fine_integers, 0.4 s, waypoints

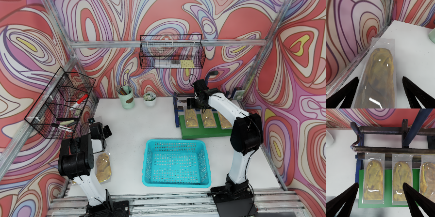R 467 -231 170, 51 -5 -86, -10 -100 0, 92. L 441 399 48, 76 33 -57, 39 -92 0, 92. Camera -142 52 880, 65 -8 -75, -13 -99 -1
46659,-23119,16961,29950,-1429,8351,9168,44124,39941,4846,-25690,-5242,-13516,9220

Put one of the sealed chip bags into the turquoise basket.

45574,-20463,10361,30570,-1716,5895,9220,44124,39942,4847,-25711,-5229,-13506,9220
